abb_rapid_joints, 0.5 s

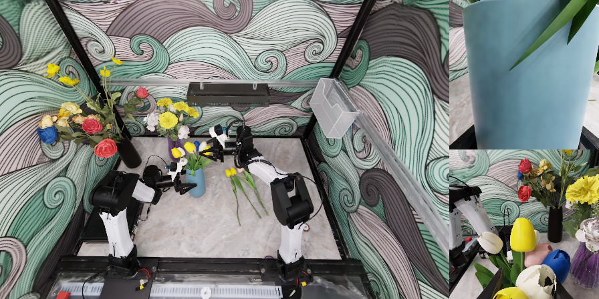R joints 23 111 81 27 -69 5, 385 35 294, -4 100 -2, 99 4 -12, 40. L joints -9 116 40 73 68 2, 357 88 127, 22 -98 -2, -98 -22 2, 87. Camera -128 -65 886, 66 1 -75, 1 -100 0
T_ROB_R: MoveAbsJ [23.5,110.6,80.8,26.6,-69.2,4.9], vmax, fine, tool0;
T_ROB_R: g_MoveTo 40.4;
T_ROB_L: MoveAbsJ [-9.0,115.8,39.6,72.7,68.2,1.6], vmax, fine, tool0;
T_ROB_L: g_MoveTo 86.6;

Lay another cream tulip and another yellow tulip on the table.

T_ROB_R: MoveAbsJ [23.6,110.9,114.1,-15.1,-68.8,-5.1], vmax, fine, tool0;
T_ROB_R: g_MoveTo 33.0;
T_ROB_L: g_MoveTo 70.1;
